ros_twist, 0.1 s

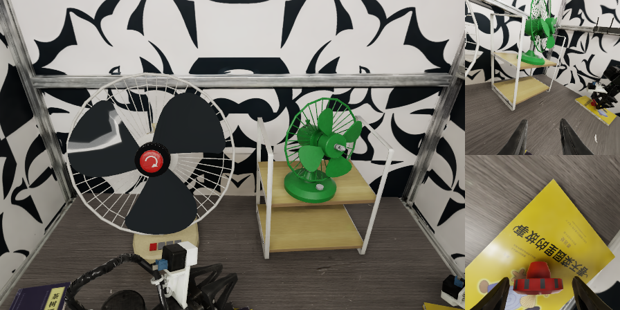R 269 -486 40, 28 2 -96, 55 -82 14, 70. L 301 20 206, 68 -73 5, -72 -66 23, 35. Camera -52 6 671, 85 0 -52, 0 -100 0

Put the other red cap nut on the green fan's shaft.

right_twist: {linear: {x: -0.002, y: 0.002, z: -0.004}, angular: {x: 0.00, y: 0.00, z: 0.00}}
right_gripper: {position: 0.037}
left_twist: {linear: {x: 0.000, y: 0.000, z: 0.000}, angular: {x: 0.00, y: 0.00, z: 0.00}}
left_gripper: {position: 0.000}
